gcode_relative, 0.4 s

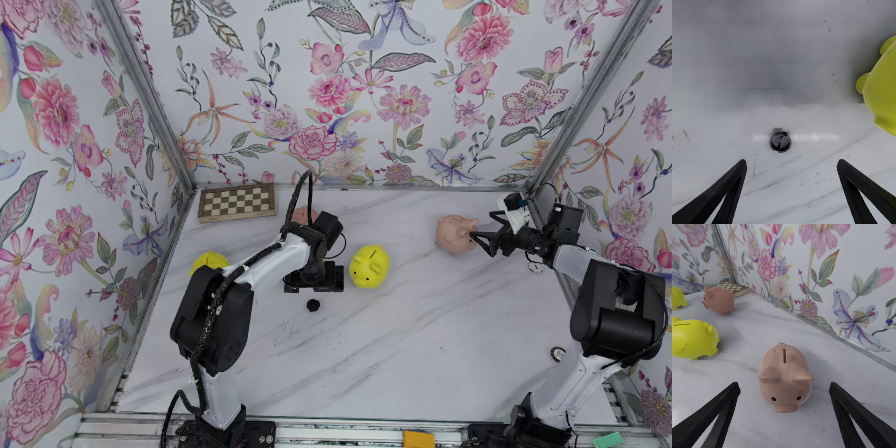R 473 -307 142, 66 66 -35, 70 -71 -1, 92. L 323 128 75, 14 -3 -99, 0 -100 4, 93. Camera -136 62 884, 64 2 -77, 1 -100 -1

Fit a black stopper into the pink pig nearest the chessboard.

T1 G91 G1 X-0.3 Y-0.1 Z0.0 A0.0 B0.0 C0.0 S93.6
T2 G91 G1 X-1.3 Y4.4 Z-2.5 A0.7 B2.8 C0.7 S93.6
